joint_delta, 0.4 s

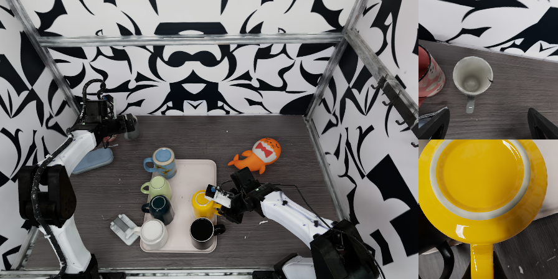R joints 29 76 41 -33 -22 -39, 216 -113 71, 14 51 -85, 95 -30 -3, 14. L joints -1 111 89 -18 7 -11, 546 275 170, 75 -14 -65, 2 -97 23, 93. Camera -118 -64 897, 62 -1 -78, -1 -100 0

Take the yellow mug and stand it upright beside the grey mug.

R470495621431435555486 L496414372623600364501
